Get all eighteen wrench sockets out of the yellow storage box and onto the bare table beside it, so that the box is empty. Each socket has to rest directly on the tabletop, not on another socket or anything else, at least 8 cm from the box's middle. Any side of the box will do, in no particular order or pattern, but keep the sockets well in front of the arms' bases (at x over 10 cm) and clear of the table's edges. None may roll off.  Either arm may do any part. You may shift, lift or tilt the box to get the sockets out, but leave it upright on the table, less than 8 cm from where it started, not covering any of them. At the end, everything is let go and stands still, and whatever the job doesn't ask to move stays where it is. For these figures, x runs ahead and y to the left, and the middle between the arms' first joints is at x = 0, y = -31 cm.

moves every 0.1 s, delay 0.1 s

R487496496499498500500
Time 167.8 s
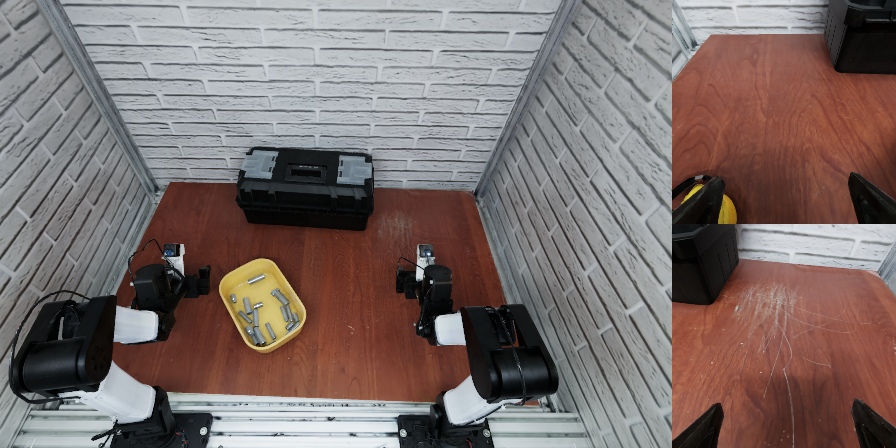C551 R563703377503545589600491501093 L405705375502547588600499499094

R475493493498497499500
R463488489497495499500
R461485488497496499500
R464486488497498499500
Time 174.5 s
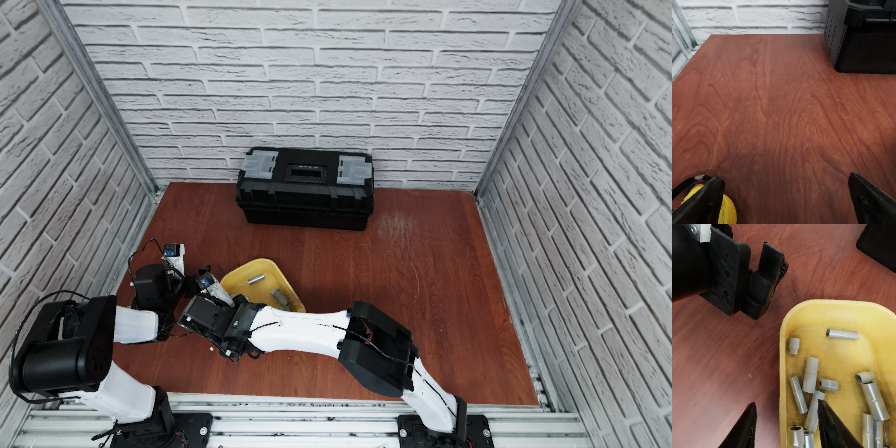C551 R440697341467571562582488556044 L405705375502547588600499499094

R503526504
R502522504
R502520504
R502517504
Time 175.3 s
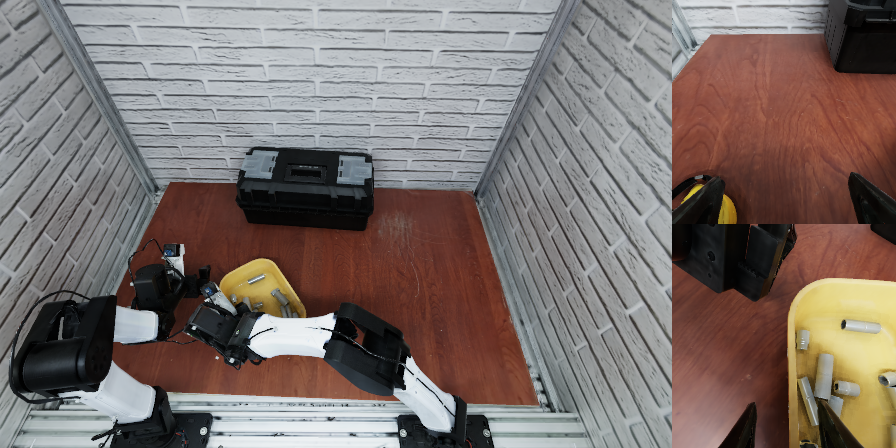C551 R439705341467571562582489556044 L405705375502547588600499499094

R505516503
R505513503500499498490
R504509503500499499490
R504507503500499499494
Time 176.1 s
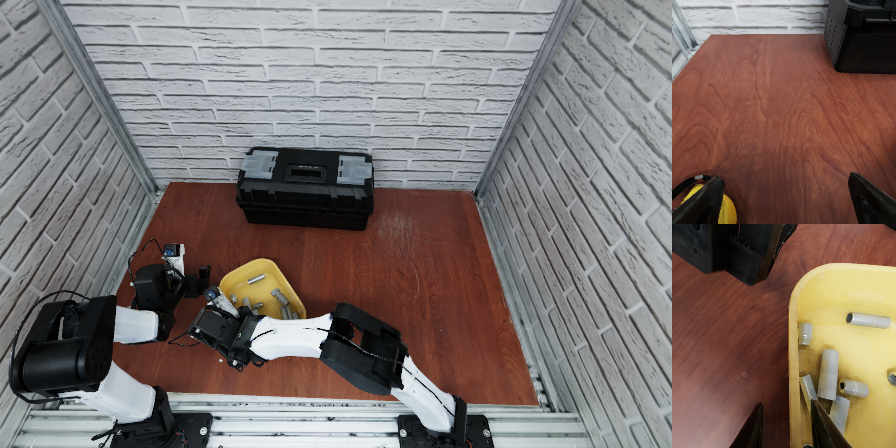C551 R440709342467571562581488557034 L405705375502547588600499499094

R501500501501500500466
R500500500500500500486
hold
hold
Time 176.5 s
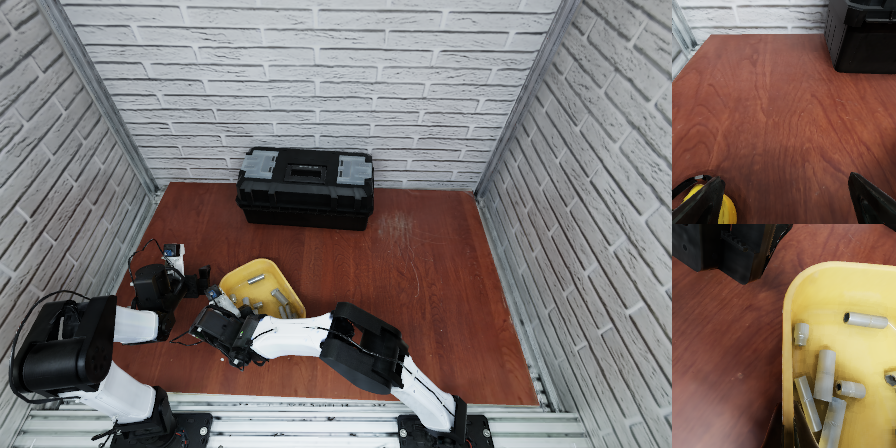C551 R440709342468571562581488557005 L405705375502547588600499499094

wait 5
R501494501498500503496
R503488502496500506496
R509479505493500511496
R514468510489500516496
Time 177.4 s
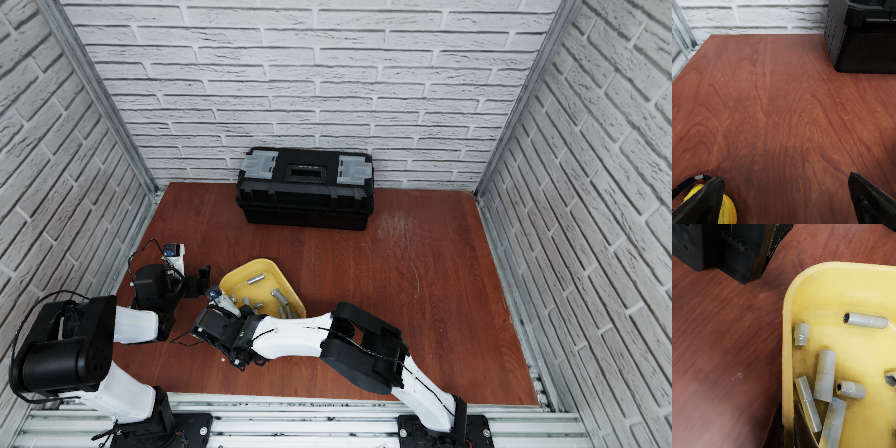C551 R441709342466571561581489558005 L405705375502547588600499499094

R521460516485501521496
R527457521483502524495
R531458525483503525495
R531459525484503525495
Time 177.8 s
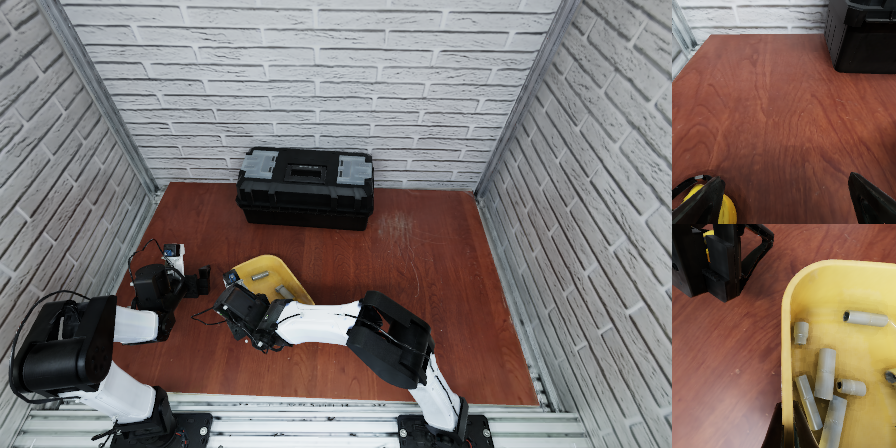C551 R449701347452572550580513558005 L405705375502547588600499499094

R522465519488503521495
R523468517488502520495
R526470518489501519496
R527471518489501518496
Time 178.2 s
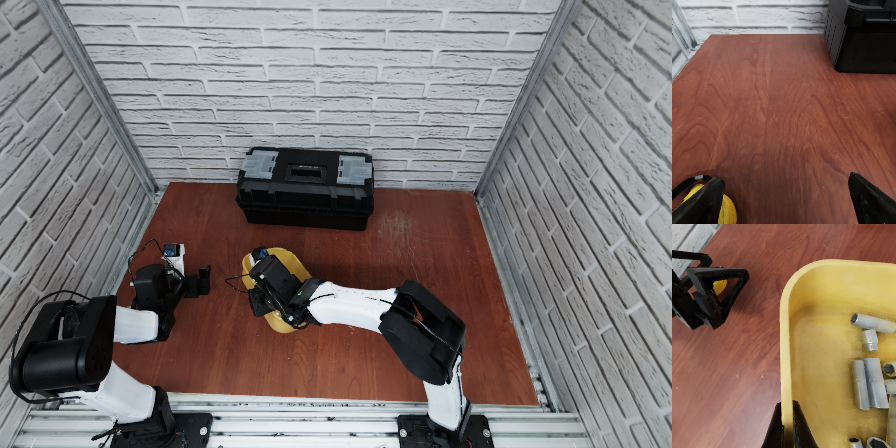C551 R457694353439568541576536553005 L405705375502547588600499499094

R532474522490501517496
R534475523490501517496
R534476522491501516496
R536477523490502516496
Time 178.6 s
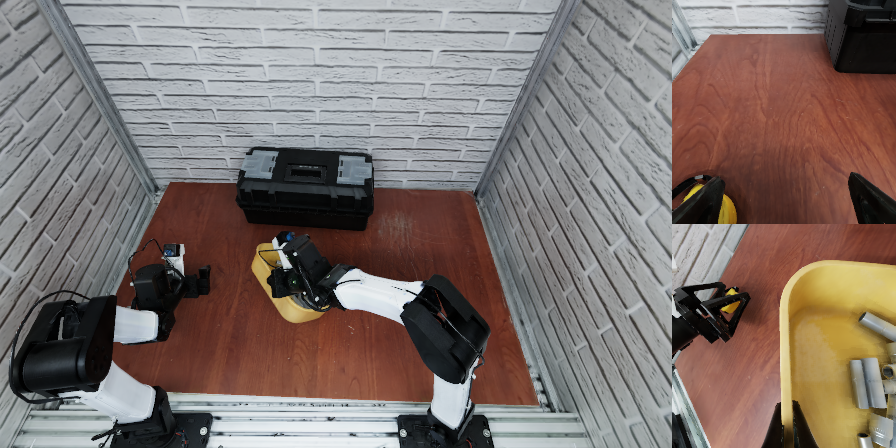C551 R466690361428561533569555548005 L405705375502547588600499499094

R537478524490502516496
R535479521491501516496
R536480522490501516496
R537481522489501517496
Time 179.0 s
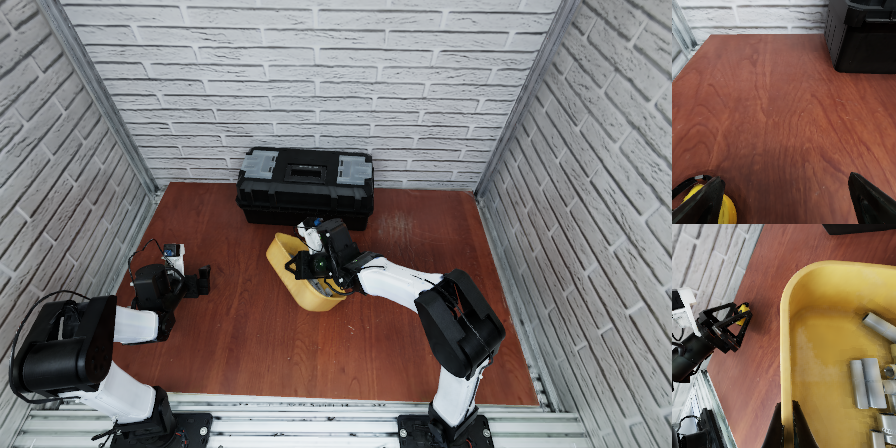C551 R477686369419552528559570540005 L405705375502547588600499499094

R533483519490501515496
R533485520490501517496
R531486521489500519496
R522488516492499517496
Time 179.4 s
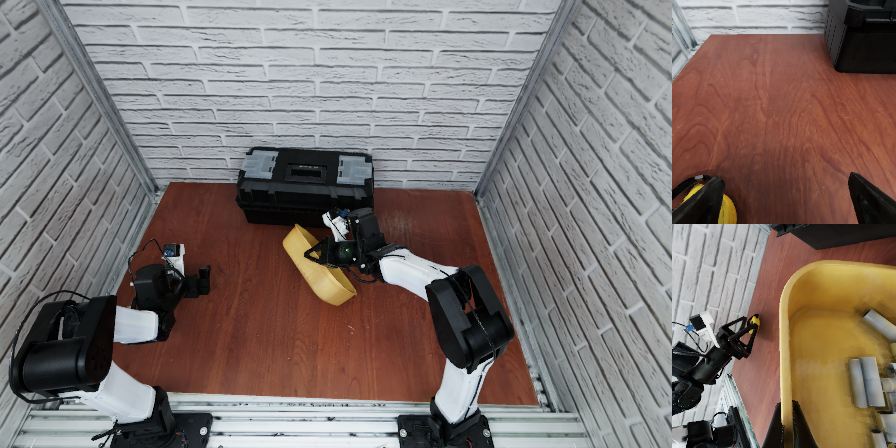C551 R488684375413543524548583529005 L405705375502547588600499499094

R521490516491499517496
R521492517491500517496
R518492515491500517496
R513491512491500517496
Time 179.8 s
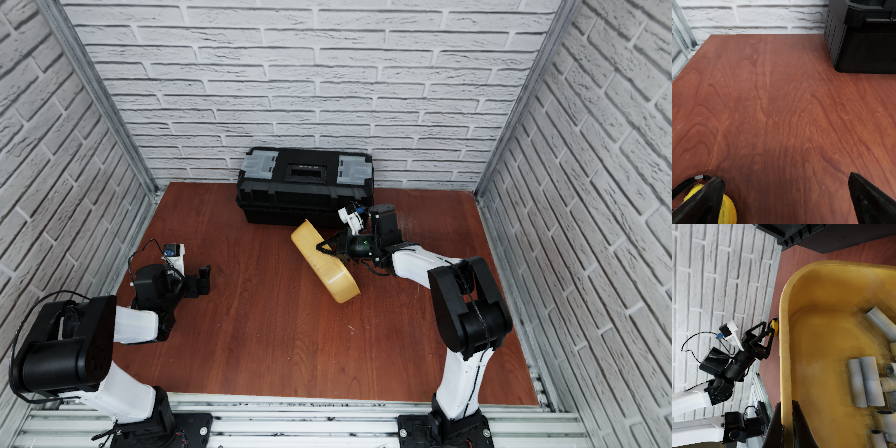C551 R495683380406529519533593519005 L405705375502547588600499499094

R502490504492501515496
R494489499492501514496
R488489494492500514496
R484489492491499514496
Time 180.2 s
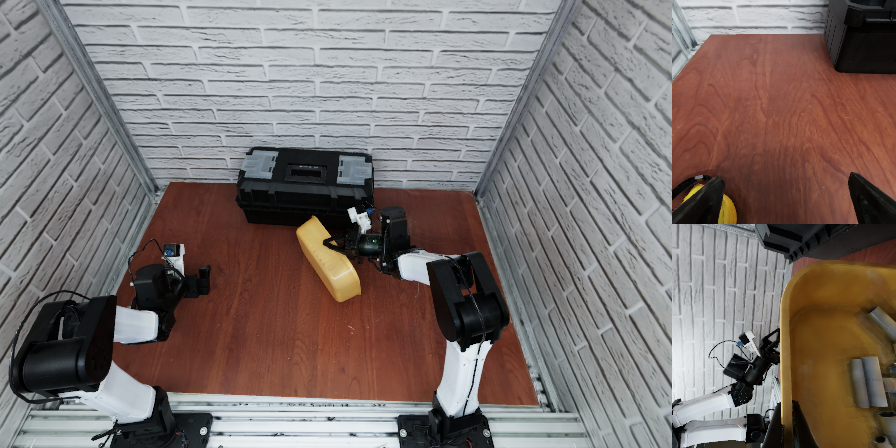C551 R497682382404519522522597513005 L405705375502547588600499499094

R480489488490497514496
R477490484489496514495
R476491482488495514495
R476491481488495514495
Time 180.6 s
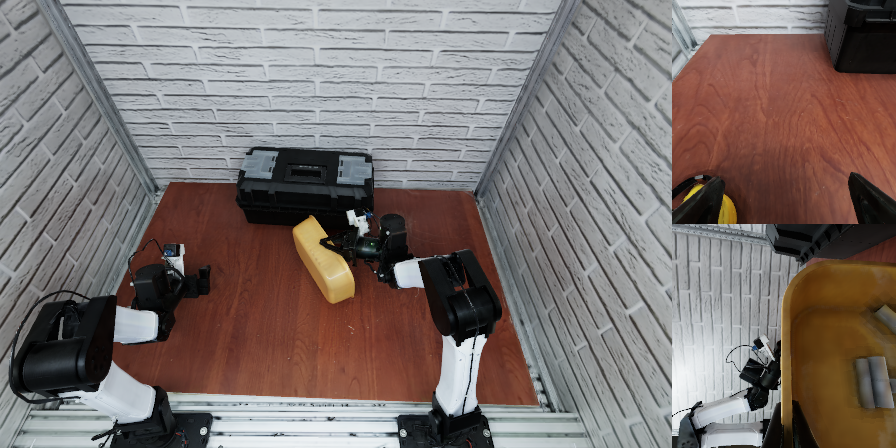C551 R494681381403509522511599507005 L405705375502547588600499499094

R479493483488496514495
R481494485488497513495
R485494488490498510495
R487495490491498509495
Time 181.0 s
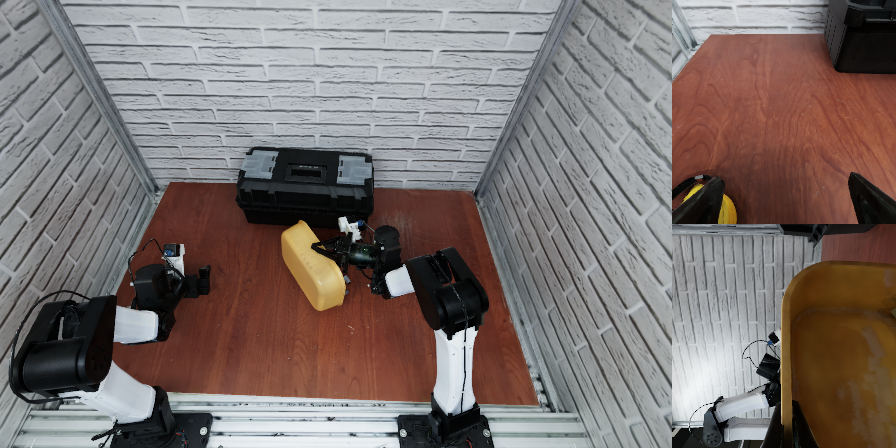C551 R489681377402500519499600499005 L405705375502547588600499499094

R488496492492499508495
R488496493493499508495
R490496495494500507495
R492497496493500508495
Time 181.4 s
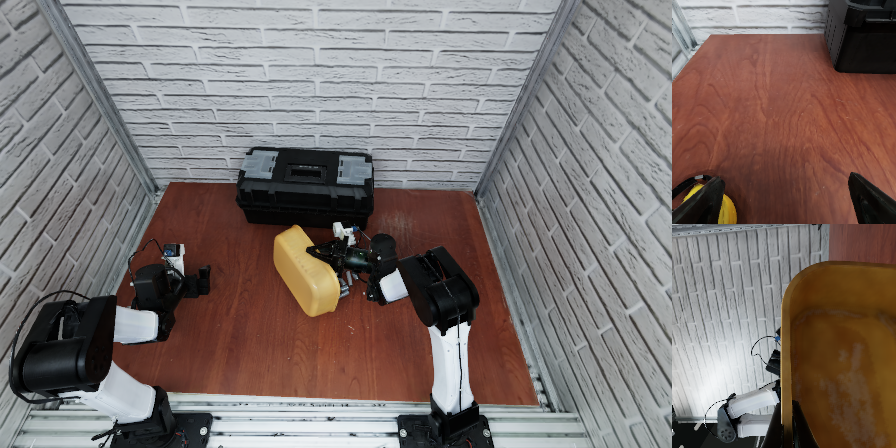C551 R486681374402494517493600494005 L405705375502547588600499499094

R494497498492501509495
R496497499493501508495
R496497499495501506495
R497496499496501503495
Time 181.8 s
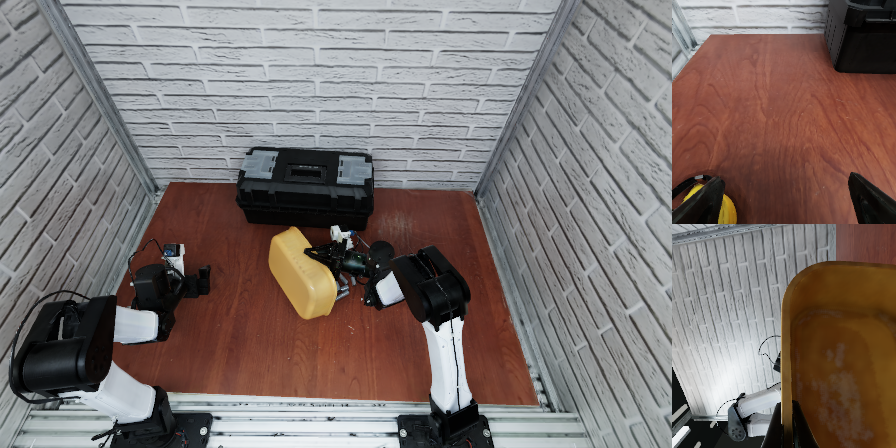C551 R485681374402489518487599490005 L405705375502547588600499499094

R497496500497501502495
R497496500497500502495
R497496500497500502495
R497497500
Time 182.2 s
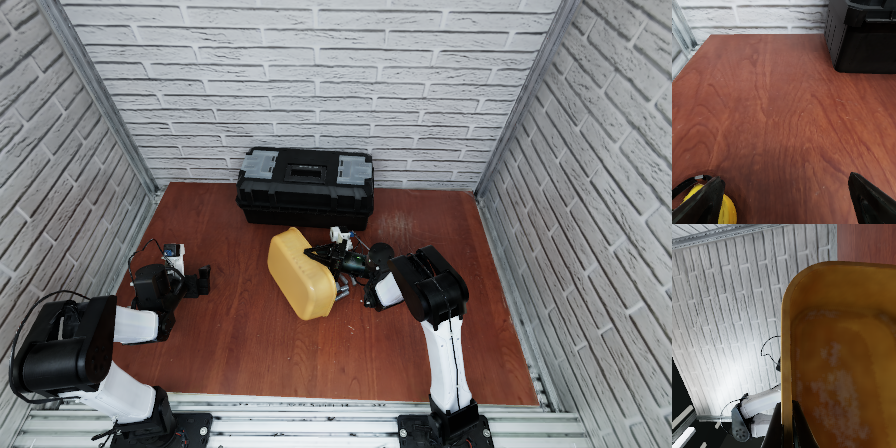C551 R485681373402488518486598487005 L405705375502547588600499499094

R498497501
R500497502
R501497503
R501498502
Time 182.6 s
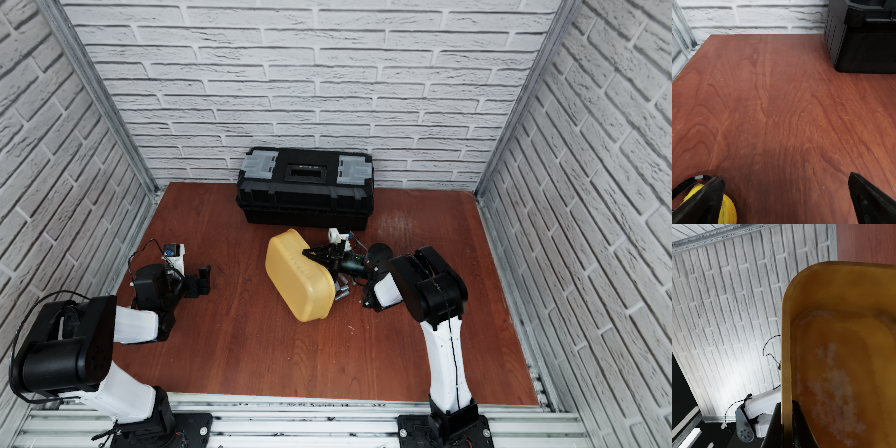C551 R484681373402488518485598485005 L405705375502547588600499499094

R501498502
R500498502
R500497501
R500498501
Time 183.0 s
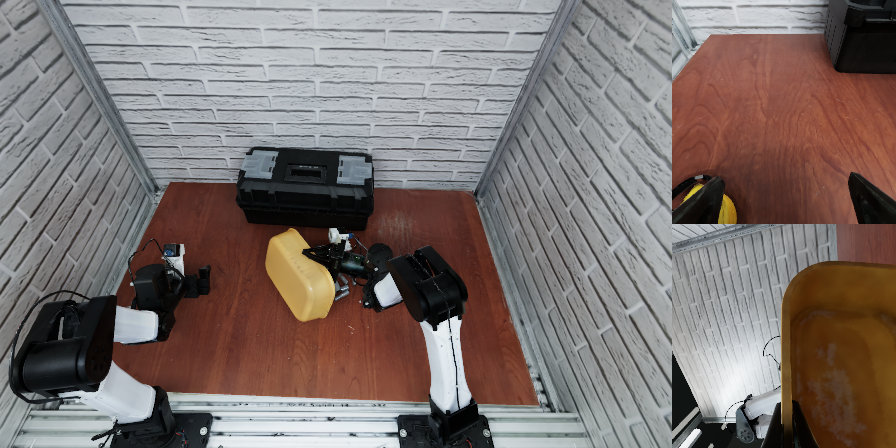C551 R484681373402488519485598485005 L405705375502547588600499499094

R500498501
R500498501
R500498501
R500497501
R500498501
R500498501
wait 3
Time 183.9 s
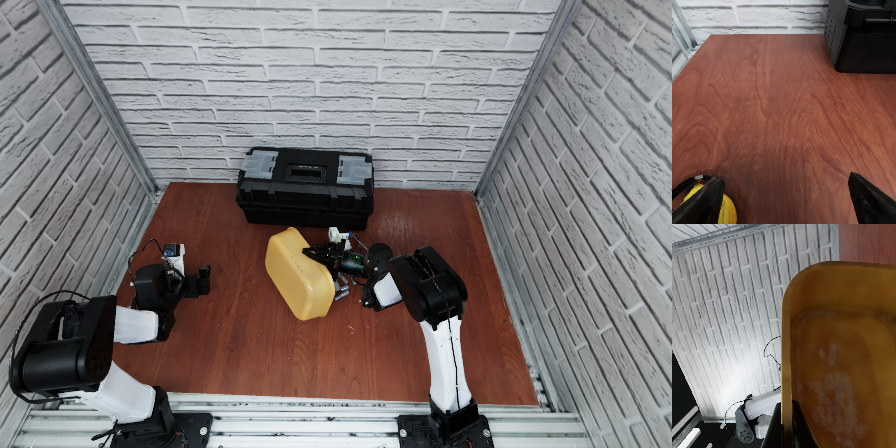C551 R484681373403488518485598486005 L405705375502547588600499499094

hold
R496499496503500497495
R492497493505500493495
R483495487508500487495
R476492480510500483495
R472494475512500479495
